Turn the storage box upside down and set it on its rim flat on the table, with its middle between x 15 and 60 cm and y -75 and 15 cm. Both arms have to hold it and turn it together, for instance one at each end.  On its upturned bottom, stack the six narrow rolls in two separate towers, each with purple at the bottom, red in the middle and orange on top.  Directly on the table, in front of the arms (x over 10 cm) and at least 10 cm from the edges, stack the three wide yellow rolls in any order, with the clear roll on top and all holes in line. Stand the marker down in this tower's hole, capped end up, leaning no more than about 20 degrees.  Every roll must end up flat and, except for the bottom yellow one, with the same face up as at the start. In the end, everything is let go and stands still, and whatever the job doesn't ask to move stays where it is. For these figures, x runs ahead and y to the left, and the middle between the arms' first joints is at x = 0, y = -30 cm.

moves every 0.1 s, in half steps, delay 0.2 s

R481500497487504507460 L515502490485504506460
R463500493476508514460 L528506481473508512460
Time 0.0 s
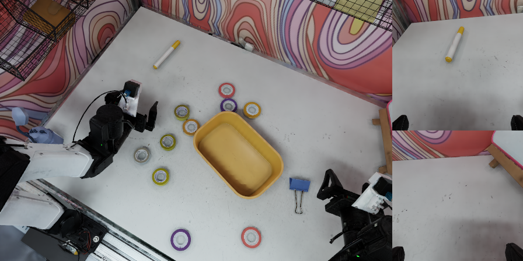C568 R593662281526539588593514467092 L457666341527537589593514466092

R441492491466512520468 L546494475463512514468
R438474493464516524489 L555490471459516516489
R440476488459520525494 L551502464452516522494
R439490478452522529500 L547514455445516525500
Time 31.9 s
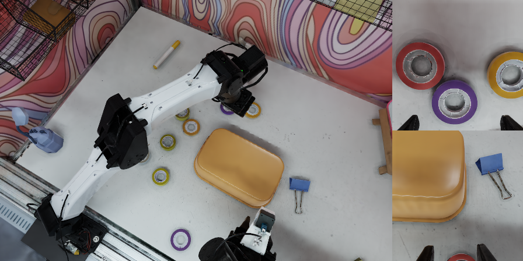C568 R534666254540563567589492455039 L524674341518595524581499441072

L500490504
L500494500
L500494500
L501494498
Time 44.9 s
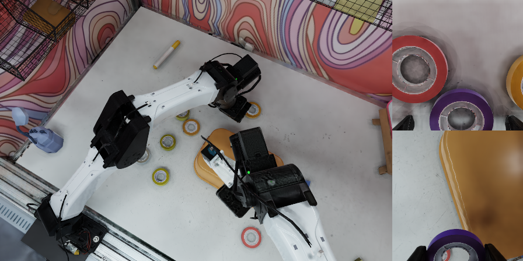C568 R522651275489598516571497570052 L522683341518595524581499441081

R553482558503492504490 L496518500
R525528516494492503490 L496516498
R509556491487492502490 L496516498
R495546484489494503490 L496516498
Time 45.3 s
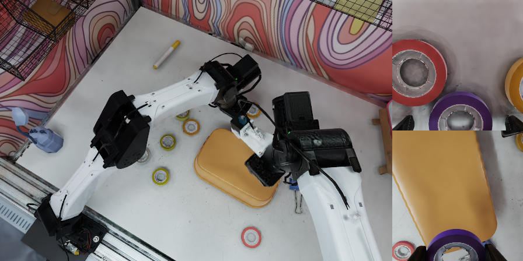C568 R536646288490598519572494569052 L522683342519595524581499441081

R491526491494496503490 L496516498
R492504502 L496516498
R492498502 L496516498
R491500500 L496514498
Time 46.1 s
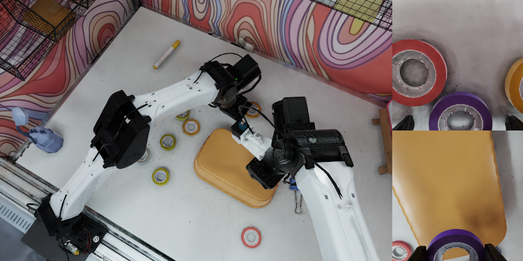C568 R537652286489598514570498571052 L522683342519595524581499441081

L496514498
L496514498
L496514498
L496514498
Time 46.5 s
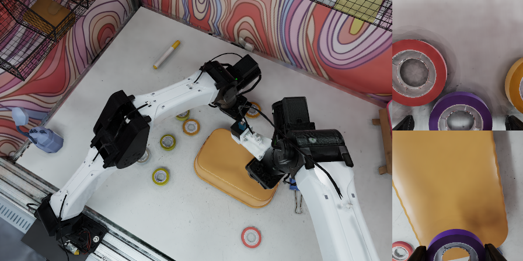C568 R536652286488598514570498572052 L522683342519595524581499441081

R501518507504500500490 L496514498
R502536517509500500490 L496514498
R503550515509500500490 L496514498
R503548515509500500490 L496514498
R503536515509500500490 L496514498
R502528513508500502490 L496514498
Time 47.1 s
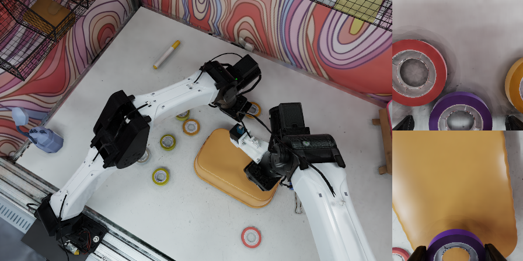C568 R536659286488598513570499572052 L522683342519595524581499441081

R503520511506500501490 L496514498
R502514508 L496514498
R505510507 L496514498
R504510505 L496514498
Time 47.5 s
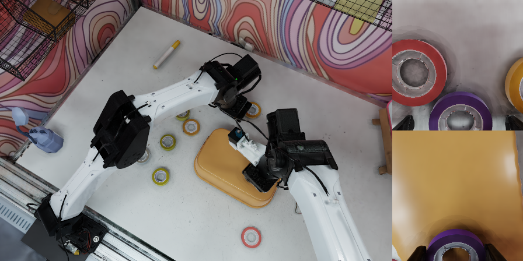C568 R536663286487598515569498572052 L522683342519595524581499441081

R505510503503502499515 L496514498498500504460
R505508503503502499515 L496516498498500504460
R504506500500502500512 L496516495496502503461
R505504496 L495516493495502504472
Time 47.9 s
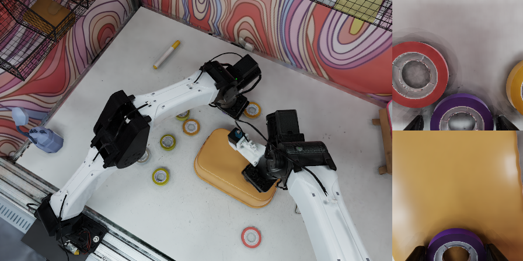C568 R536664287487598515569498572055 L522683342519595525581500442064

R505494491497502501500 L491512491495502504492
R505484487496502500500 L491512488494500506492
R505460491 L487500486492500507492
R504440500500502500500 L484492484491500509490
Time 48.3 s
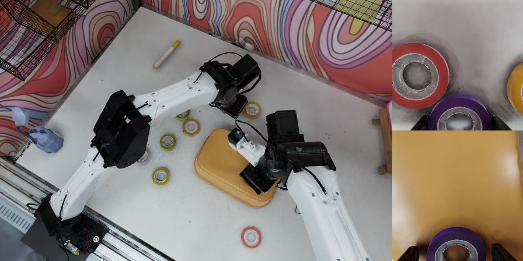C568 R536665286487598515569498572066 L522683343519595525581500442053

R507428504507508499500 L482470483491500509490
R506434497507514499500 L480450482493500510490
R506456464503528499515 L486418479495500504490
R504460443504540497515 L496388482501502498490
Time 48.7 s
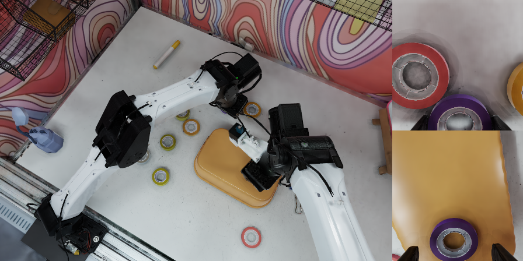C568 R536659287487598516569497572066 L522683343518595524581500442053

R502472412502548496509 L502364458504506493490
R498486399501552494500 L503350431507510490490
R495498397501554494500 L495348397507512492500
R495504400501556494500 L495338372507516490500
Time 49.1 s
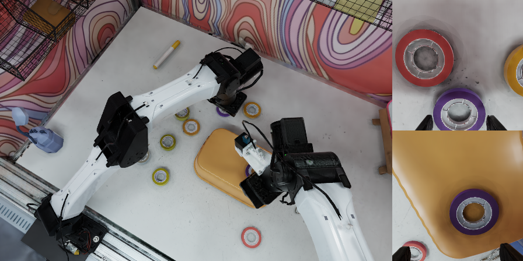C568 R536658276490599512580501560081 L520678340513597520581501441045

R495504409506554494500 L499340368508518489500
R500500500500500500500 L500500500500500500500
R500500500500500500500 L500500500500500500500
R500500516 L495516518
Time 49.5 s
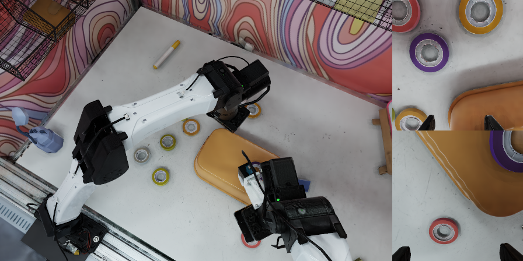C568 R534660258494600508591502542081 L519664321514597517575501434043

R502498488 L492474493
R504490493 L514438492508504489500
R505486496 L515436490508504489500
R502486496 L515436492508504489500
